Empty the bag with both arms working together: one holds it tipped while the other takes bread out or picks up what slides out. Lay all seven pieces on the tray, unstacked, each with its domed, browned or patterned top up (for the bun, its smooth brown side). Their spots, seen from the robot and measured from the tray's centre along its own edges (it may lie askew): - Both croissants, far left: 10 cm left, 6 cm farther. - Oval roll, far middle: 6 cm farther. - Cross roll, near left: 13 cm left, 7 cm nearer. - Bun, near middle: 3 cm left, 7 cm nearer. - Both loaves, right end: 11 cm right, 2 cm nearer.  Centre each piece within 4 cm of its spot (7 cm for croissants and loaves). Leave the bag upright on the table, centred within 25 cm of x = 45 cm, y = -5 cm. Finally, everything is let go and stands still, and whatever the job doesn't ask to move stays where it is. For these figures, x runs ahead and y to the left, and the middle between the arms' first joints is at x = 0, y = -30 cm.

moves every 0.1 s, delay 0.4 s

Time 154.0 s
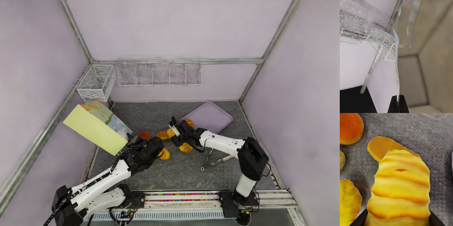C551 R516702364465583544576497565061 L446657341438507578431543441003

R529475518504496504500
R524476515504497504500
R523477515504496504500
R522477515505495505500
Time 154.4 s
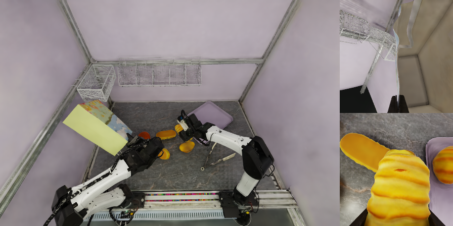C551 R525702369467584543577498564061 L446657341438507578431543441003

R526476520505495505500
R521476518506496505500
R521476518506496505500
R521479518505495504500
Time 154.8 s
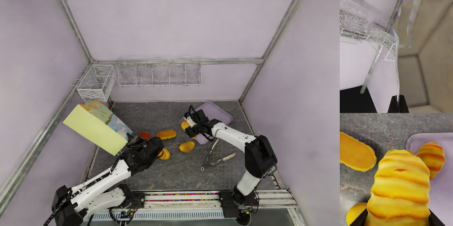C551 R536702375468585542578498563061 L446657341438507578431543441003

R526480522505495504500
R521482519505495504500
R521488518504495503500
R521492517502494503500
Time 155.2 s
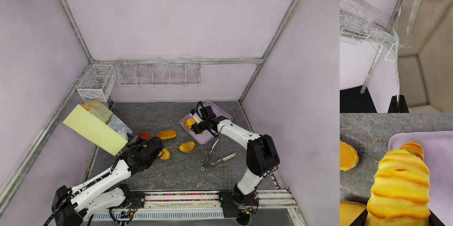C551 R546700381468584543579499561061 L446657341438507578431543441003

R525491521502495503500
R520489517503496503500
R521489516503496503500
R521490517503495503500
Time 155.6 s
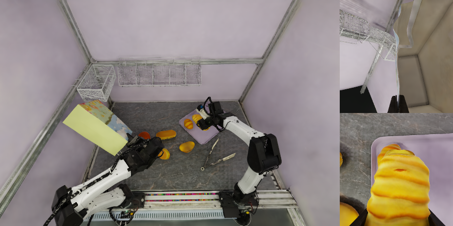C551 R555698388467583545579498561061 L446657341438507578431543441003

R526490522503495503500
R521491517503495503500
R522490516502495503500
R521490516502495503500
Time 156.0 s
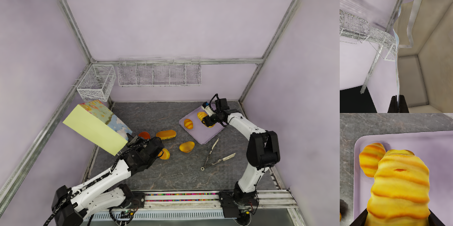C551 R565698395468583546580498560061 L446657341438507578431543441003

R526489521502495503500
R521491515502496503500
R522494514502496503500
R521497514502495503500
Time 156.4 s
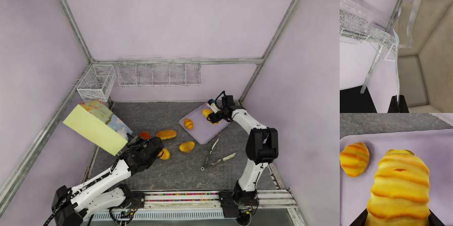C551 R575698402468583546580498559061 L446657341438507578431543441003

R526497519502495503500
R519496514502496503500
R519500513502496503500
R518504513502495503500
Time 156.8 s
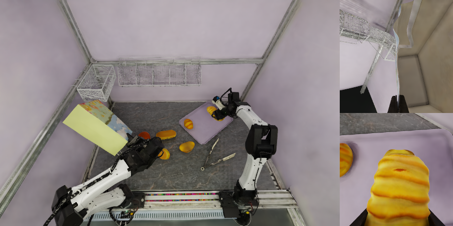C551 R585698408468583546581498559060 L446657341438507578431543441003

R523508519503496504500
R518506513502496504500
R517505511502497503500
R513501510503496503500
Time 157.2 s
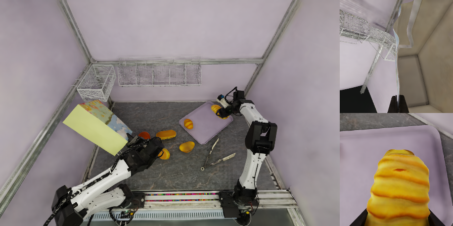C551 R594701414469583546581498558060 L446657341438507578431543441003

R510499513504495503500
R510501511503496504500
R509501508502496504500
R505499505502496504500
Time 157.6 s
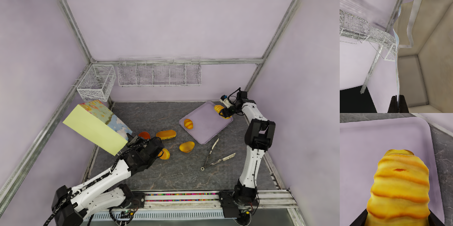C551 R602707419469583546582499558060 L446657341438507578431543441003

R503496504502496503500
R501495503502496503500
R501494504503497503500
R502496503503497504500
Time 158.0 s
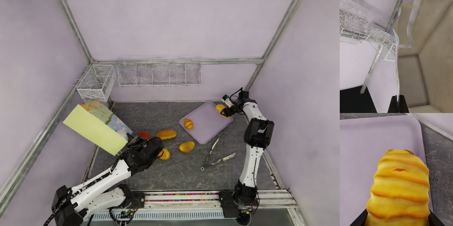C551 R607710422469583546581499558060 L446657341438507578431543441003

R503497504502497504500
R502495504503497504500
R499493503503497503500
R496492500502497503500
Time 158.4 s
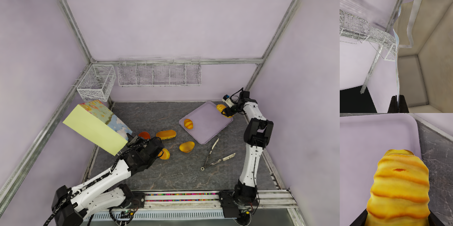C551 R609711423469583546581499558060 L446657341438507578431543441003

R495491500502497503500
R495491500502497504500
R495492500503497503500
R496493500502497503500
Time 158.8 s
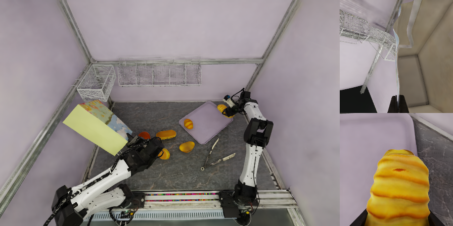C551 R610712424469583546581499558060 L446657341438507578431543441003

R497494500502498502500
R499495500
R500496500
R501496500
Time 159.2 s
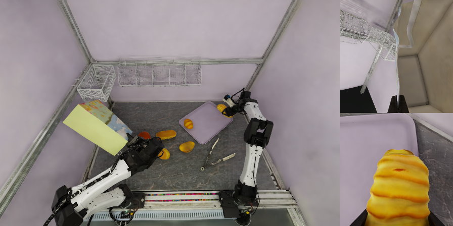C551 R609711424466582546580500559060 L446657341438507578431543441003

R501497500
R500497500
R500497500
R500497500
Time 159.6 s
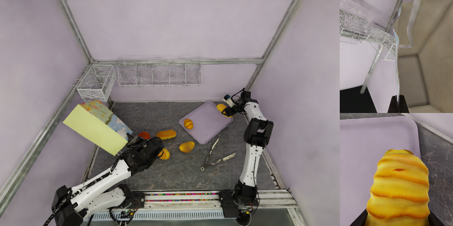C551 R609711424464581546580500560060 L446657341438507578431543441003

R500497500
R500497500
R500497500
R500497500
R500497500
R500497500
R500497500
R500497500
R500497500
R501498501
R500499500
R500500500
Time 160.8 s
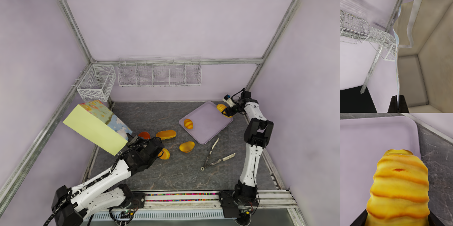C551 R609711424464581547580500560060 L446657341438507578431543441003

hold
R497504505
R494508510
R490519518
R488531526
R488537521
R489551513495502501500
R493555506494502501500
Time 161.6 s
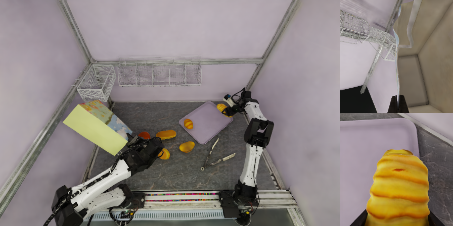C551 R609708426465580549580498560060 L446657341438507578431543441003

R498551506496503500500
R499552503495502500500
R498547500495502500500
R498540500495502500500
